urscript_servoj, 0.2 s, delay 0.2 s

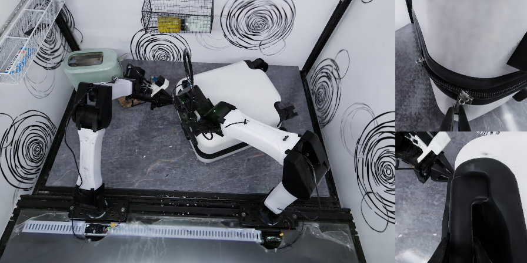R joints 50 91 72 -29 16 19, 316 -7 203, 63 31 -71, 42 -91 -2, 28. L joints -9 136 95 -27 75 63, 447 70 94, -5 -97 -23, -100 3 9, 7. Camera -176 -43 894, 51 0 -86, 3 -100 2
servoj([0.8684, 1.5893, 1.2625, -0.5125, 0.2813, 0.3312]) # right
rq_move(177) # right
servoj([-0.1584, 2.3796, 1.6648, -0.4777, 1.3093, 1.0923]) # left
rq_move(236) # left

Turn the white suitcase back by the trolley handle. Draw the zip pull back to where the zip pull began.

servoj([0.8775, 1.5942, 1.2534, -0.5216, 0.2627, 0.3002]) # right
rq_move(205) # right
servoj([-0.1636, 2.4392, 1.8041, -0.5942, 1.3098, 1.1829]) # left
rq_move(250) # left
